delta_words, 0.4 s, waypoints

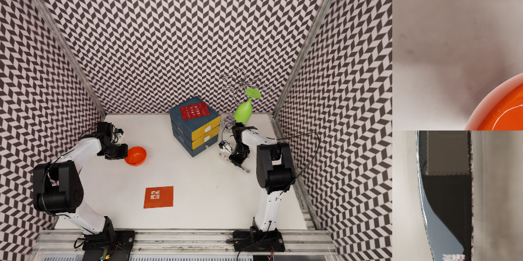R 202 830 463, 0 100 -2, 63 2 78, 13. L -371 780 484, 15 94 31, 99 -16 1, 5. Camera 870, -1 77 64, 100 1 0

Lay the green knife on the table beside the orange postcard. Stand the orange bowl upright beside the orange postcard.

R left 78 up 20 near 103 cw 34 tipright 1 close 13 L right 101 up 10 near 71 tipaway 1 cw 1 tipright 1 close 5
